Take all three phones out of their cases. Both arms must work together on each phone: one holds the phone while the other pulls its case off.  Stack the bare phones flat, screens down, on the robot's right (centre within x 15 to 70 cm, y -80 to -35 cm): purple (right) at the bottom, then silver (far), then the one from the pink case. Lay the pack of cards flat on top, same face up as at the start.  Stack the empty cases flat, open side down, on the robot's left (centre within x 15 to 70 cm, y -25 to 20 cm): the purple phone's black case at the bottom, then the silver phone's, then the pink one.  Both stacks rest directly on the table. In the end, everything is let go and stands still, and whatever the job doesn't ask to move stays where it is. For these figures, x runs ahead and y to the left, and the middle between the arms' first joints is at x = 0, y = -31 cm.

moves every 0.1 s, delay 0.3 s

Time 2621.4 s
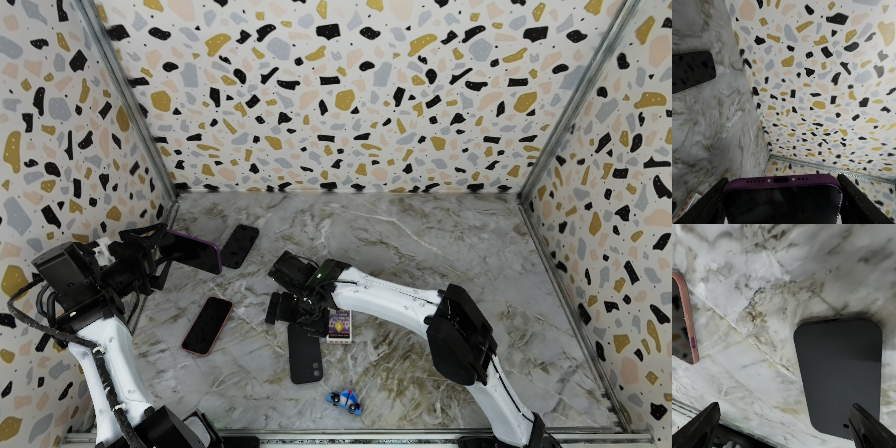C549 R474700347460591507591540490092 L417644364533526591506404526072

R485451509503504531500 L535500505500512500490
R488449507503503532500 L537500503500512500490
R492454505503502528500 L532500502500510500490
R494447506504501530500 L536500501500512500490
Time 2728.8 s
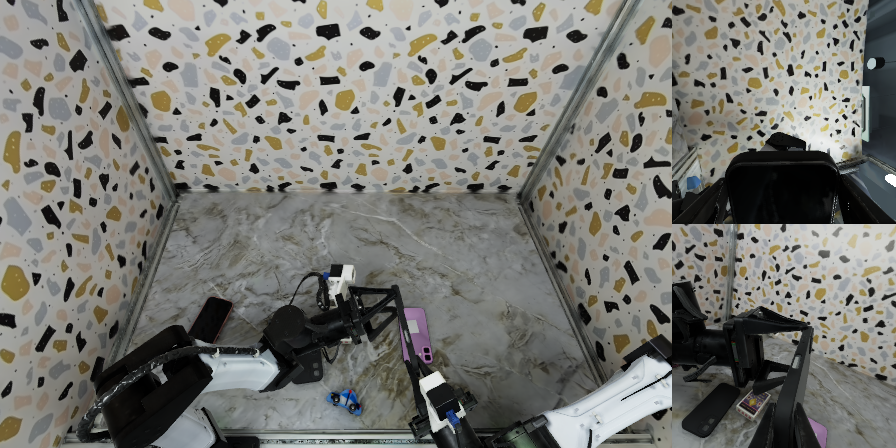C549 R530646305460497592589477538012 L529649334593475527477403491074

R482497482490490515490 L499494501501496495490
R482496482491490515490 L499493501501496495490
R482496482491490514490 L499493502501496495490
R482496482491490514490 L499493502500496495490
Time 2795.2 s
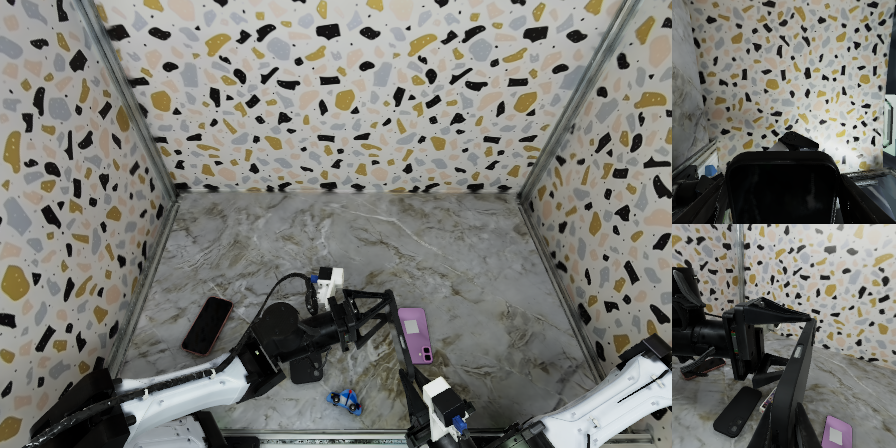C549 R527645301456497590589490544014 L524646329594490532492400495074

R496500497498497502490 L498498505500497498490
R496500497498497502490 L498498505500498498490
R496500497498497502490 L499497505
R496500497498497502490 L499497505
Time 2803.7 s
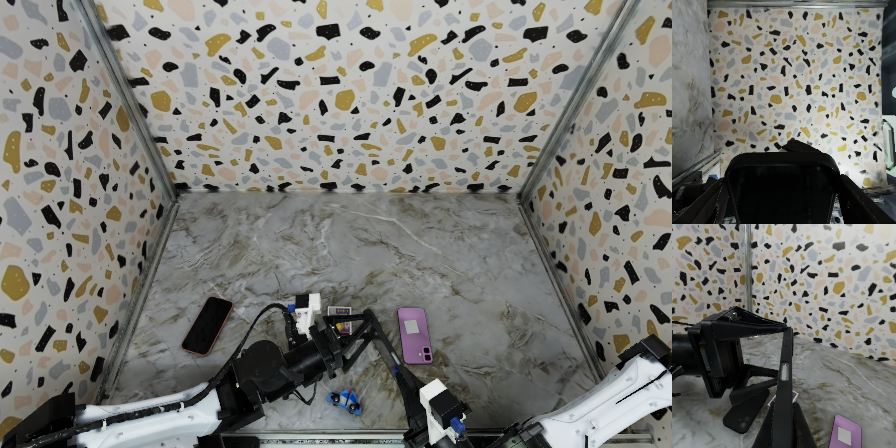C549 R526646300452499588588491547009 L516650322588491547492400496074

R499500499499500501493
hold
R499498499
R499497499 L500498500
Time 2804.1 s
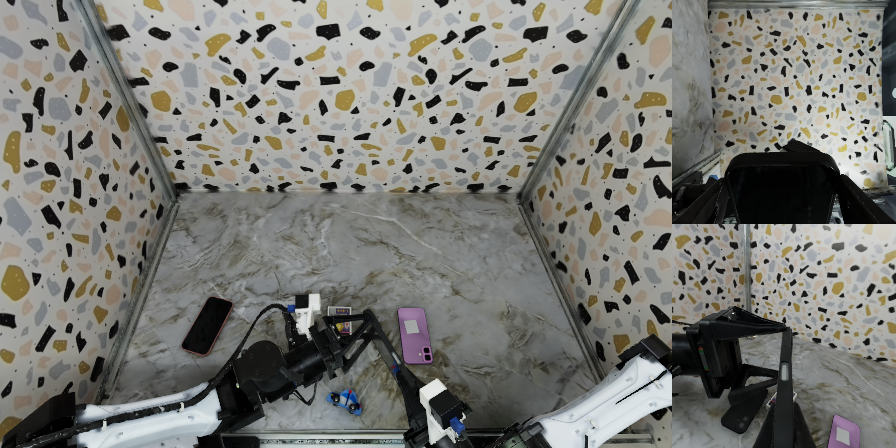C549 R526646300452499588588491547009 L516651322588491547492400496074

R499497499 L500497500
R499497499 L500497500
R499497499 L500497500
R499498499 L500498500
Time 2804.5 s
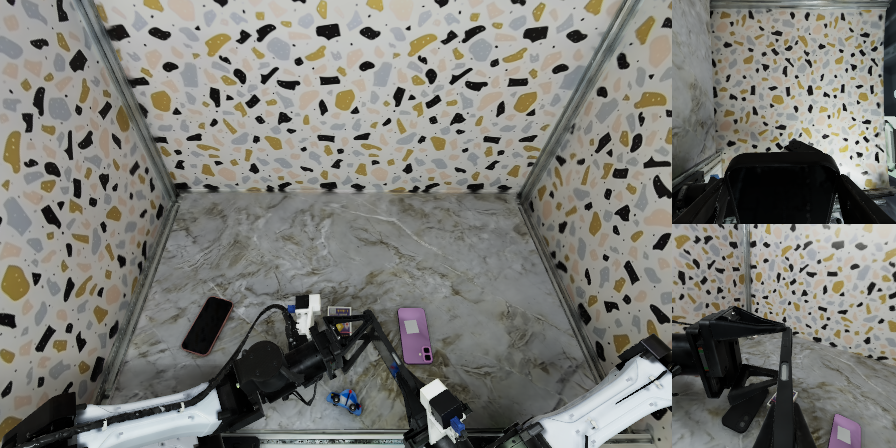C549 R526646301453499588588492547009 L516651322588492547492400496074

R499498499
hold
hold
hold
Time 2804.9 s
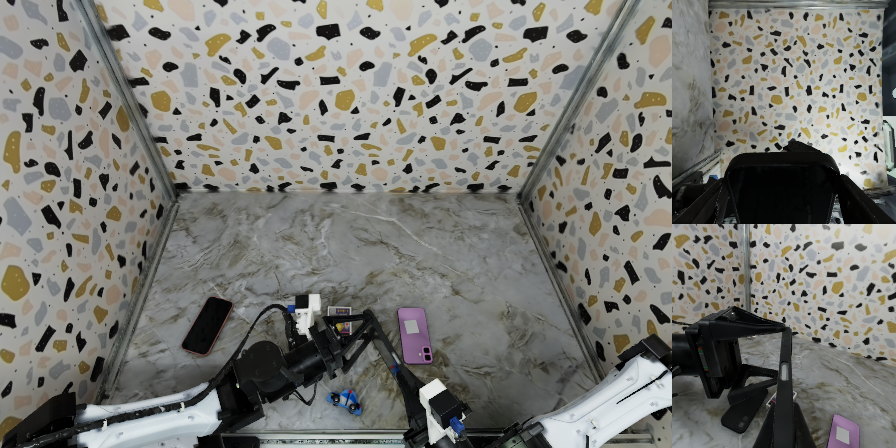C549 R526646300453499588588491547009 L516651322588491547492400496074

hold
hold
L505498503501501500490
L509496506501503500490
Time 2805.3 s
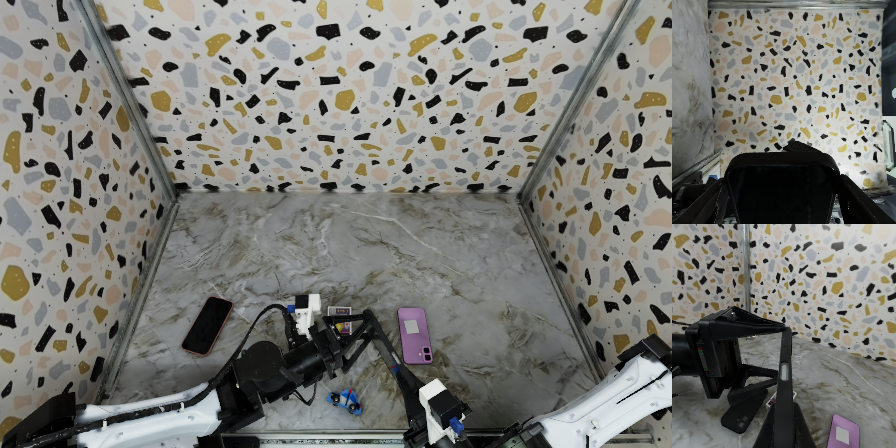C549 R526646300453499588588491547009 L516651322588491547492400496074

L514495508501505500490
L516494510501505500490
R496500498498497501493 L517495511500505500490
R495501496498496501493 L518495511500504499490
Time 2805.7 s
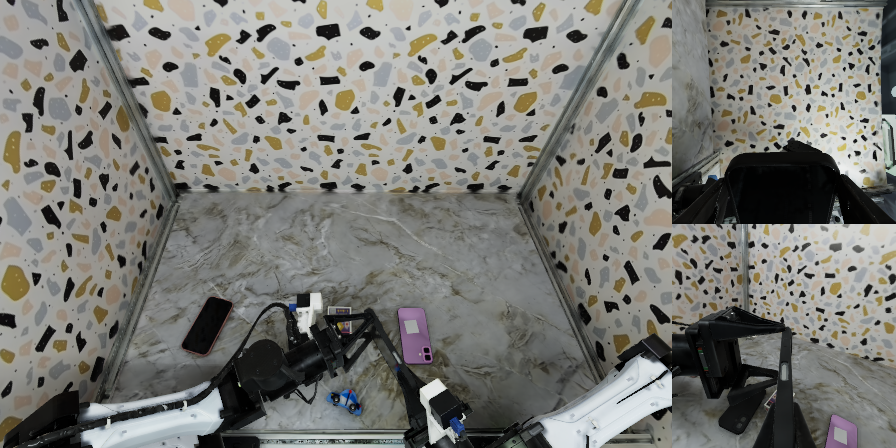C549 R526645301454498589589490545009 L517650323588490546491400495074

R493501493498495501493 L515495508500503499490
R491502491497494502493 L514494507500503499490
R489503490497494503493 L514497508
R489503489496494504493 L516498509499503501490
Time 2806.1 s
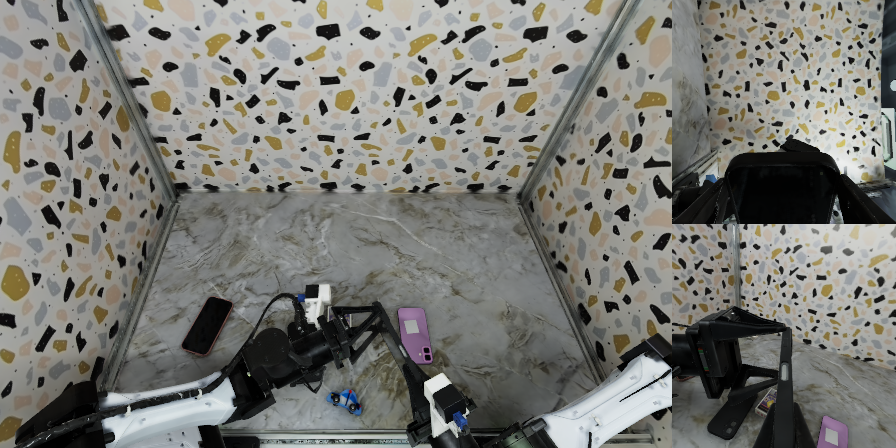C549 R529645303458497590590489542009 L520649326590488542490401494074

R488504489496493504493 L514498507
R487504488496493504493 L514496507
R487505486496493505493 L515496507499502501490
R486505486496492505492 L517499509499502501490
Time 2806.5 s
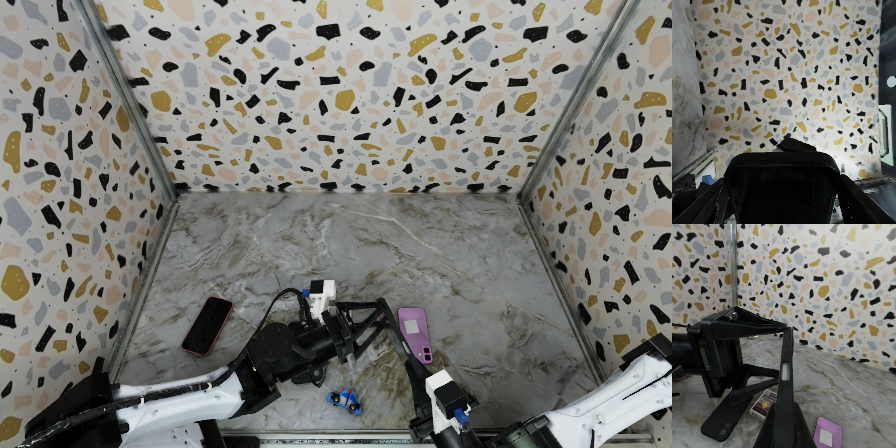C549 R530644304459497591591487540009 L522648327591487540489401493074

R486505485495492505492 L517498509
R485505485495492505492 L515497507
R484506483495491506492 L513497506
R484506482495491506492 L512498505
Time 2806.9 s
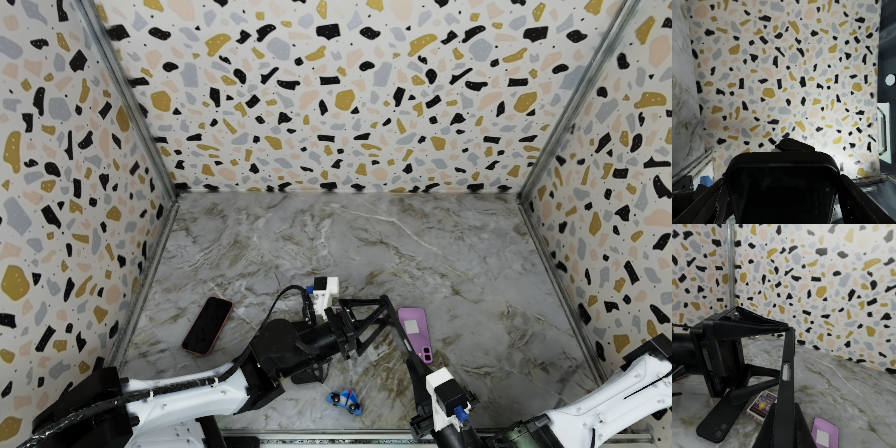C549 R530644305460497592591486539009 L523648328591486539487401493074

R483506482495491507492 L513500505498502503490
R483506482495491507492 L513500505498502503490
R483505482495491507492 L512500505498501503490
R483506482495490506492 L512500505498501503490
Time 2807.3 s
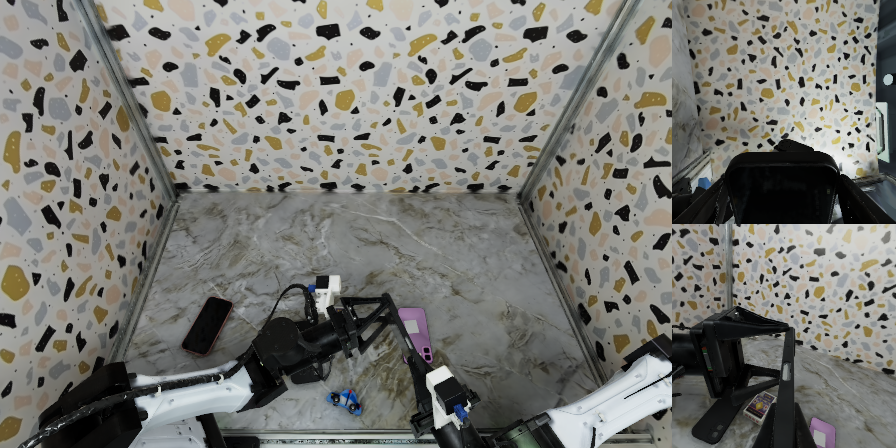C549 R531644306461497592591485538009 L524648329591485538487401493074

R483506482495491506492 L512500505498501503490
R483506482495491507492 L512501504498501503490
R484506482495491507492 L512501505498501503490
R484506482495491507492 L512501505498501503490
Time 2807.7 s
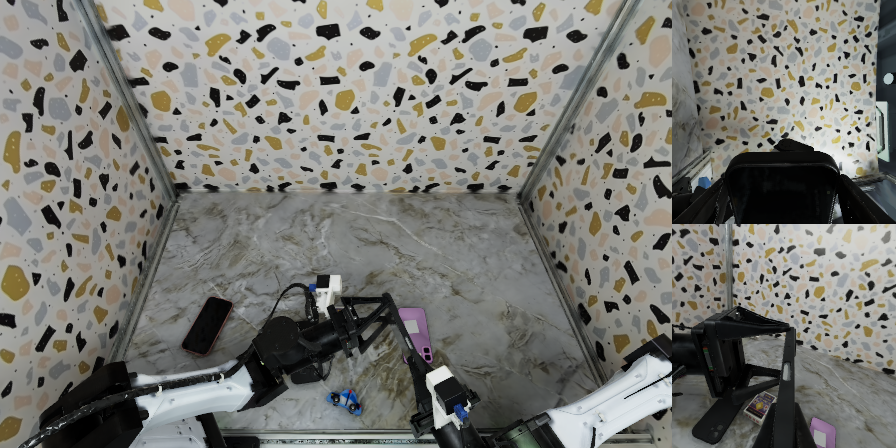C549 R531644306461497592591485538009 L524648329591485538487401493074

R483506482495491507492 L512501504498501503490
R484506482495491507492 L512501505498501503490
R484507482495491507492 L512501505498501503490
R484507482495490507492 L514501506498501503490
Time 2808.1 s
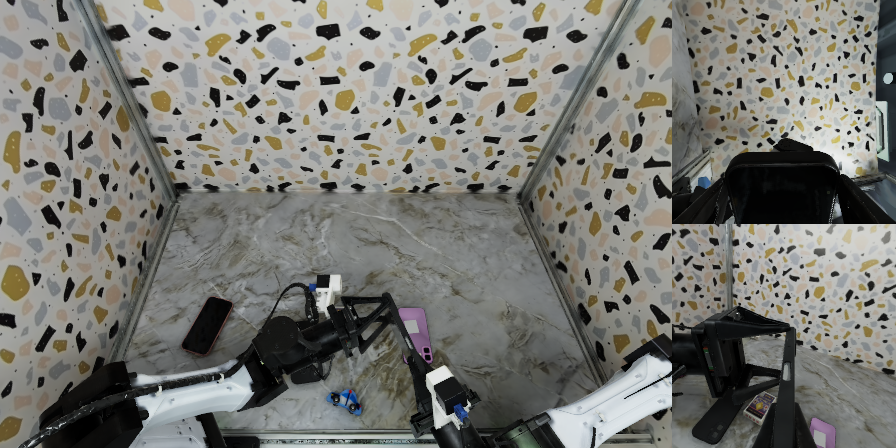C549 R531643306461497592591485538009 L524648329591485538487401493074

R484507482495490507492 L517501507499502503490
R484507482495490507492 L517501507499502503490
R483508482495490507492 L518500507499503502490
R482509481495490507492 L519499507499503502490
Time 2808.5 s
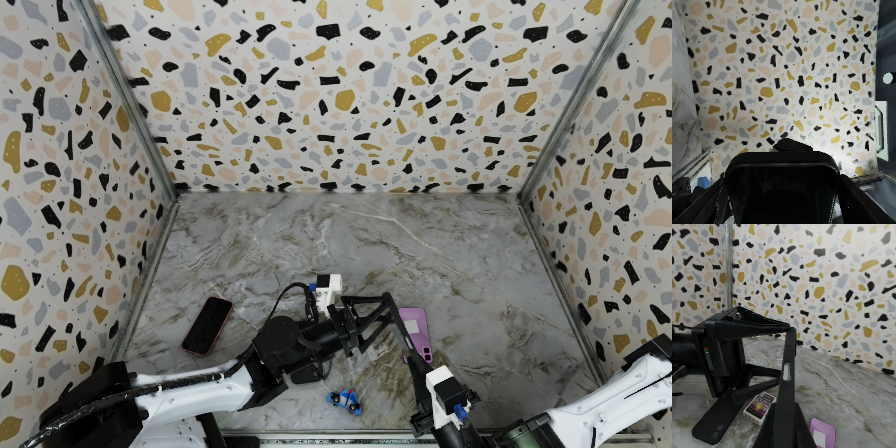C549 R531643306461497592591485538009 L524647329591484538486401493074

R482509480494490507492 L518500506499502502490
R482510479494489508492 L517499505499502502490
R481510479494489508492 L515500504499501503490
R481510479494489508492 L515501504498501503490
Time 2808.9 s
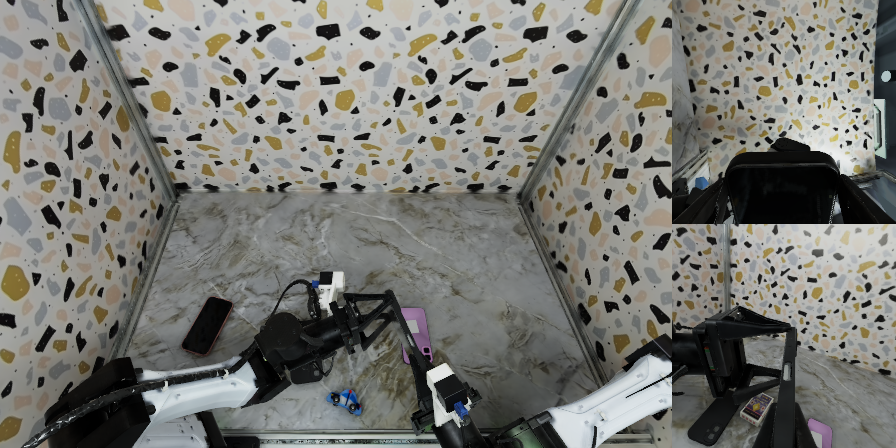C549 R531643306462497592591484537009 L525647330592484536485401492074

R481509479494489508492 L516502505498501504490
R481509478494489508492 L516503505498501504490
R481509478494489508492 L515502505498501504490
R481508478494489508492 L515502505498501504490
